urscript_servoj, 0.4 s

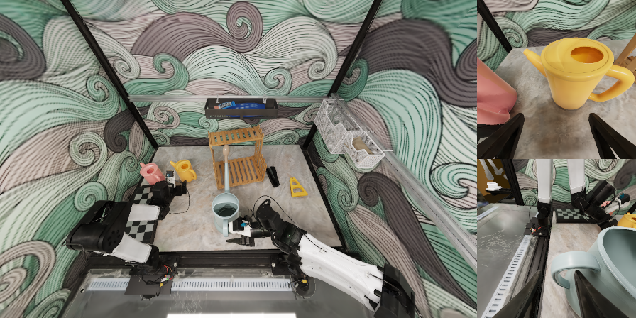R joints 52 48 22 -2 -36 -20, 91 -27 166, -2 92 -38, 100 5 5, 46. L joints -4 92 22 45 -6 3, 387 299 69, 90 6 -43, 2 -100 -8, 94. Camera -55 -60 795, 65 0 -76, 0 -100 0
servoj([0.9077, 0.8305, 0.3812, -0.0315, -0.6311, -0.3507]) # right
rq_move(130) # right
servoj([-0.0615, 1.6134, 0.3832, 0.7821, -0.1113, 0.0506]) # left
rq_move(0) # left

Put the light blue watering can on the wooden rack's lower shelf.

servoj([0.9957, 0.9853, 0.3491, 0.1807, -0.5639, -0.2985]) # right
rq_move(146) # right
